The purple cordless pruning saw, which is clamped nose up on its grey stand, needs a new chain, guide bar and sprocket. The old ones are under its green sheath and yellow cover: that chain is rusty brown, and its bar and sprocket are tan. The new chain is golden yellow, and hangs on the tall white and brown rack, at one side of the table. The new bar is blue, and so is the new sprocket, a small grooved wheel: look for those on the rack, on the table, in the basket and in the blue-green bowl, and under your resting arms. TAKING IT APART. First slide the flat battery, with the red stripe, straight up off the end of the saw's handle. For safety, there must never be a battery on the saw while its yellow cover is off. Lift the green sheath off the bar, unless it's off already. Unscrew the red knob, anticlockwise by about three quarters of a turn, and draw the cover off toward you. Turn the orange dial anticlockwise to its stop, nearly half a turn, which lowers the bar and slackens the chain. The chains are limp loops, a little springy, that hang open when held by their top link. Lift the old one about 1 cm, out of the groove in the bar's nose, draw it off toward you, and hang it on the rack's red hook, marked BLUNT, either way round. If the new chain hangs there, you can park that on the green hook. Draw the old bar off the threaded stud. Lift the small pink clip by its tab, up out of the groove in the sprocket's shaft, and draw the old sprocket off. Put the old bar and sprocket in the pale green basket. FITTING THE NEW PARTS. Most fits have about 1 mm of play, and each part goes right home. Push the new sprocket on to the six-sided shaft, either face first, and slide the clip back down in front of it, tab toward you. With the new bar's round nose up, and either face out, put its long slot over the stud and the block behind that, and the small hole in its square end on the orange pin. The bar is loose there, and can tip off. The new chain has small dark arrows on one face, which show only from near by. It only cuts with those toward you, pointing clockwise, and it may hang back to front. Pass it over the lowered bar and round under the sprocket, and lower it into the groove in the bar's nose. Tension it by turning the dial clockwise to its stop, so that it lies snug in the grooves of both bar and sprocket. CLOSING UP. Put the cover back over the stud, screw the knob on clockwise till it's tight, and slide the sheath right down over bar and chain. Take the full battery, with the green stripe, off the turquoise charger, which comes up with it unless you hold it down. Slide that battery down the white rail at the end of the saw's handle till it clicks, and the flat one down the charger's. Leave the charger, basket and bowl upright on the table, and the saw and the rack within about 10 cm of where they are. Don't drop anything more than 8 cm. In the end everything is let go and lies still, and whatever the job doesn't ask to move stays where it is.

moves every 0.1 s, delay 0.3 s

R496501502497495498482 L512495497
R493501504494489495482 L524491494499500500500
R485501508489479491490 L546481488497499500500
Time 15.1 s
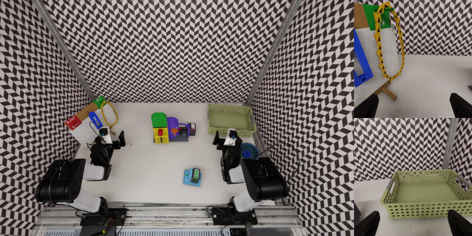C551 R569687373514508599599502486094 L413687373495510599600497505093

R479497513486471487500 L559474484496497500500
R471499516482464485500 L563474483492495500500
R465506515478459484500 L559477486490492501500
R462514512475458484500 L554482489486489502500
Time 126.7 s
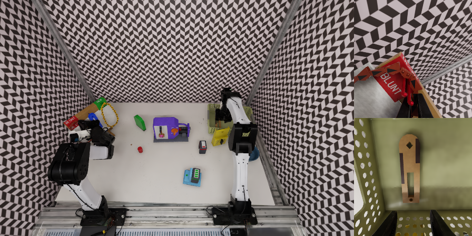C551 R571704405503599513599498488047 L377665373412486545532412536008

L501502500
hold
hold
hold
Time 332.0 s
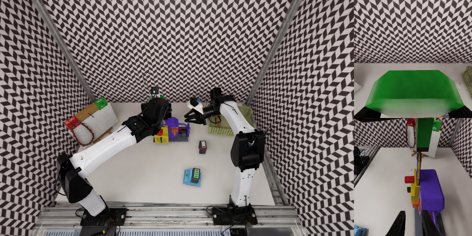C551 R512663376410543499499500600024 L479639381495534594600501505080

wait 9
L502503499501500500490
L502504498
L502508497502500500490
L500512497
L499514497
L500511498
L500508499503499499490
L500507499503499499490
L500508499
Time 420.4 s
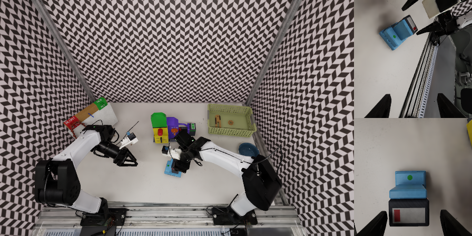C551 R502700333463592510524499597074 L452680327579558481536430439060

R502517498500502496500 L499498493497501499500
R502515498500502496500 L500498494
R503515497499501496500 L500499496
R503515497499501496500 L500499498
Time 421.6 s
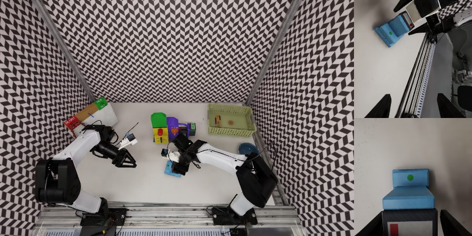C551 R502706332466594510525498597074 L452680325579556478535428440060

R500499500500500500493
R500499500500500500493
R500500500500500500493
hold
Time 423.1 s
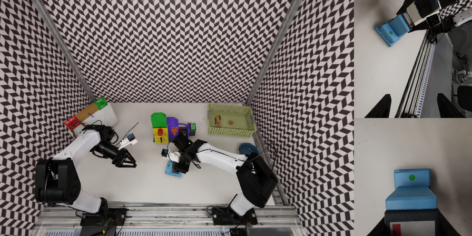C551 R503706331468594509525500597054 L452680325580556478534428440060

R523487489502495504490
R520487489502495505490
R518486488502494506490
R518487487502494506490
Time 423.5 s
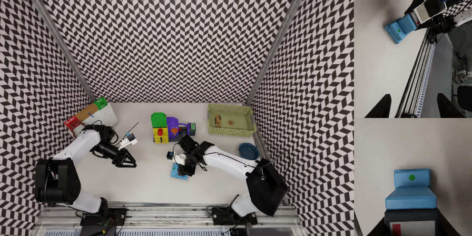C551 R512705327470595508525500597054 L452679325580556478534428440060

R519488486501494506490
R518489486501494506490
R511490490501495506490
R508491491501495506490
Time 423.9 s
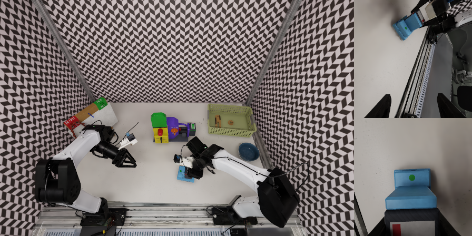C551 R520704323470595508522499597054 L452679325580556478534428440060

R506491492501495506490
R507492492501496506490
R503494494501496506490
R499497496501496506490
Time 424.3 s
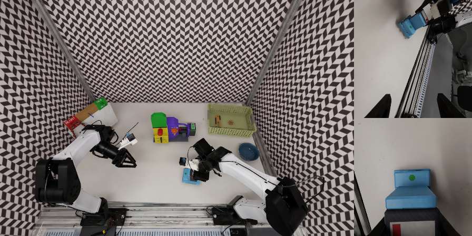C551 R526704320470595507520499598054 L452679325580556478534428440060

R495497498501497506490
R494497499501497507490
R493498501502498507490
R494500501502498506490
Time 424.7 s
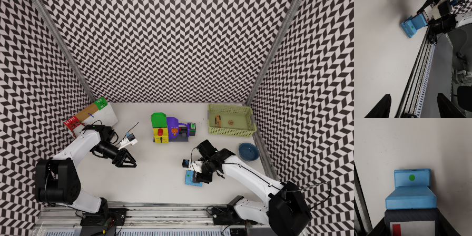C551 R529705318471595506519500598054 L452679325580556478534428440060

R494501501502498506490
R495501500501498505490
R497500500501498504490
R498500499500499503490
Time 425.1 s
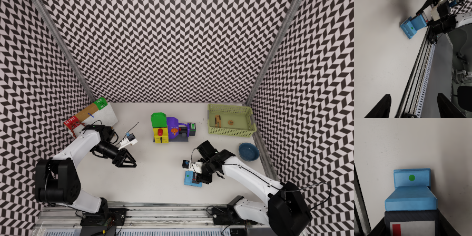C551 R528706318468595506518499598054 L452680325580556478534428440060

R498500499500499503490
R498500499
hold
hold
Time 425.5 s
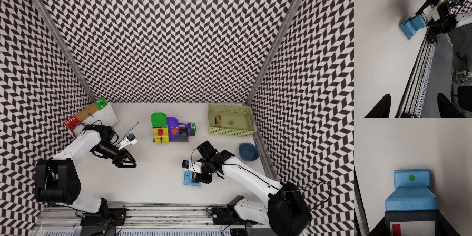C551 R528706319467594507517499598054 L452680325580556478534428440060

hold
hold
hold
hold
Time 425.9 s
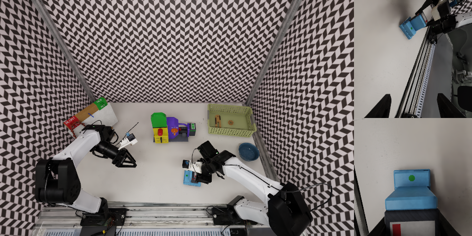C551 R527706319465594507517499598054 L452680325580556478534428440060

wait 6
R500500499499500500523
R500500499500500500523
R501500499500500499516
R502500501
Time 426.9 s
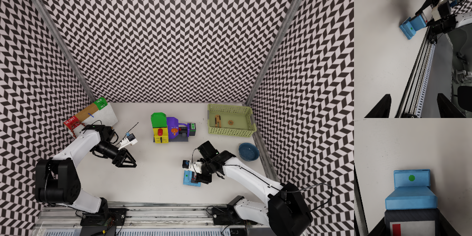C551 R527706319464593507516499599057 L452680325580556478534428440060

R502499501
R502499502
R504493501
R507486501
R508479501
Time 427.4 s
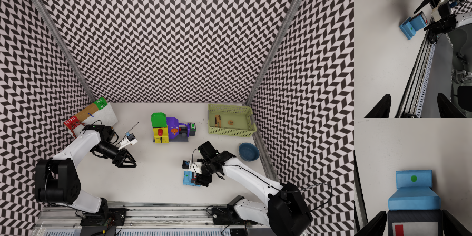C551 R527706318464593506516500599076 L452680325580556478534428440060

R509473503
R511467502
R515463500
R514464498
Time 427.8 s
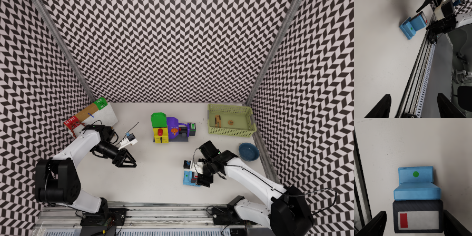C551 R528703317464593506517500599076 L452680325580556478534428440060

R513468496
R510477493498498500500
R507483493497498500500
R503488495
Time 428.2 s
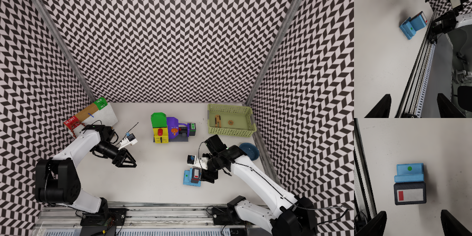C551 R532693319465593509518497598076 L452680325580556478534428440060

R500491497
R499494499
R499495500
R498495502
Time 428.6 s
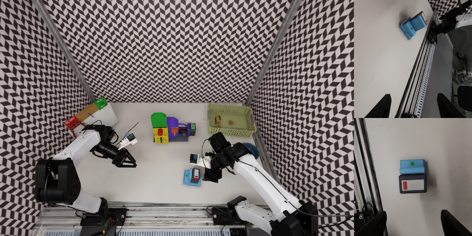C551 R535689317466594507517499598076 L452680325580556478534428440060

R498494502
R498495502
R498496502
hold
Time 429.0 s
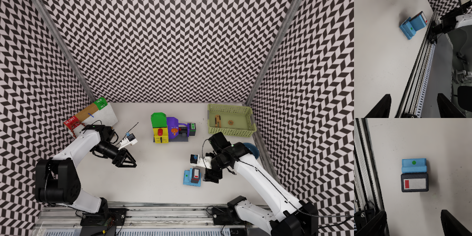C551 R535688317466594506517500599076 L452680325580556478534428440060

hold
hold
hold
hold
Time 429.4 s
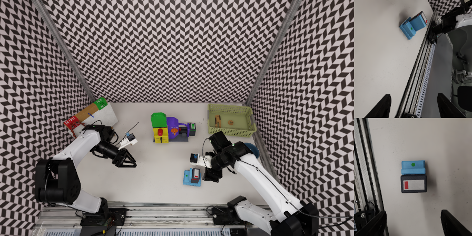C551 R535687317464593506516500599076 L452680325580556478534428440060

R496504501500500500460
R491507502500500500460
R488510503501500500460
R485513504501501500470
R486515504500502499479
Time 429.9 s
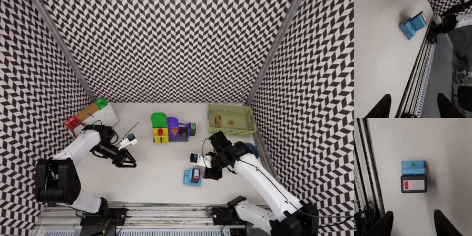C551 R534687317464593506516500599047 L452680325580556478534428440060

R487517504
R488518504500502498500
R488518504501502498500
R491518504502503498500
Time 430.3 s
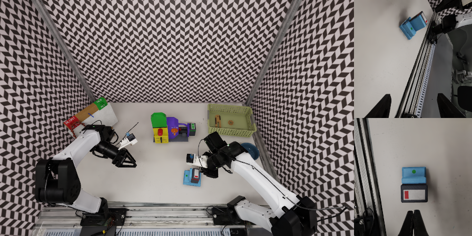C551 R530689318463593505515500599003 L452680325580556478534428440060

R493518505502503498500
R497517504502503498500
R499517504501502498500
R501516502501502498500
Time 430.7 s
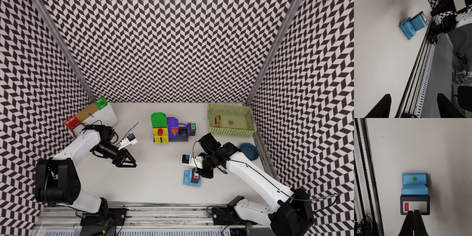C551 R526692318463593505515501599003 L452680325580556478534428440060

R501516502501502497500
R503515500501502497500
R504515499500501496500
R506514497499501495500
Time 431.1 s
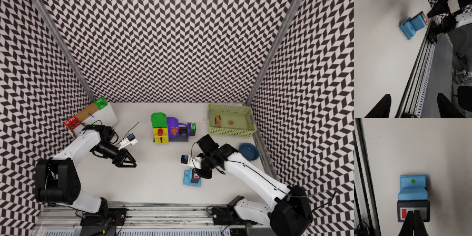C551 R525695319463593505516501599003 L452680325580556478534428440060

R506514497499501495500
R507514496499501495500
R508515495499501494500
R508515495498501494500
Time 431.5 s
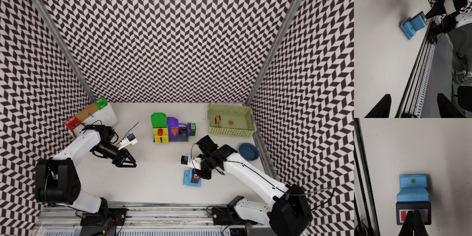C551 R525697319464593505516501599003 L452680325580556478534428440060

R509515494498501494500
R509515493498501494500
R510515493498501494500
R510514493498501494500
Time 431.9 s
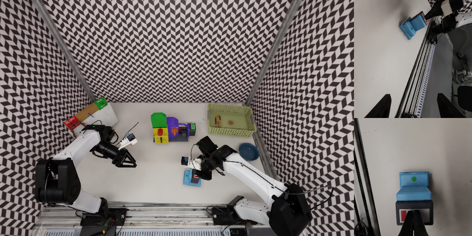C551 R526698318465594504516502599003 L452680325580556478534428440060

R510514493498501494500
R509514493498501494500
R509514493498501494500
R509514493498501494500
R509514493498501494500
R509514492497501494500
R509514492497501494500
R507511494498501495500
R504508496499501497500
R502506498500501498500
R500503500501500499500
R499500502502500500500
R497497504503500501500
R497490503503500501500
R498482503503500501500
R507474502503500501500
R516469500503500501500
R522472497503500501500
R523477494
